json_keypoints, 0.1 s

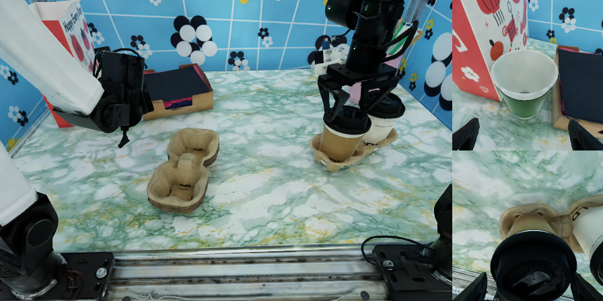R 260 -216 137, -3 1 -100, 36 -93 -2, 83. L 384 283 100, 83 42 -35, 45 -89 0, 90. Camera -183 27 427, 75 0 -66, -2 -100 -1
{"right": {"points": [263.5, -217.3, 257.4, 241.4, -168.3, 138.4, 278.9, -264.6, 136.6]}, "left": {"points": [283.7, 231.7, 142.3, 408.6, 233.7, 99.7, 358.8, 331.6, 99.9]}}

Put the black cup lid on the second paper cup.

{"right": {"points": [257.9, -219.1, 256.7, 236.1, -170.4, 137.1, 274.1, -268.2, 136.4]}, "left": {"points": [283.7, 231.8, 142.1, 408.3, 234.4, 99.3, 358.9, 331.3, 99.7]}}
